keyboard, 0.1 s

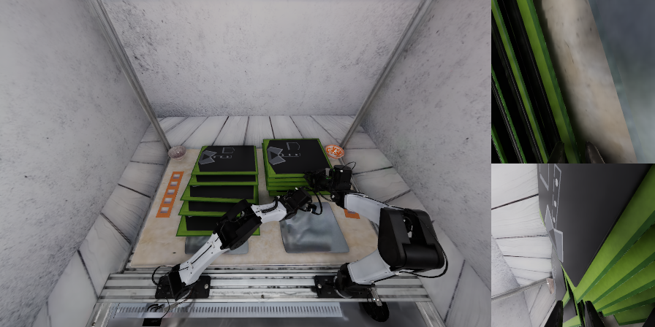R 300 665 501, -46 44 77, 18 90 -41, 21. L 248 784 453, 31 61 73, -25 80 -55, 15. Camera 801, 0 75 66, 100 1 0

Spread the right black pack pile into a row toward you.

L> x2
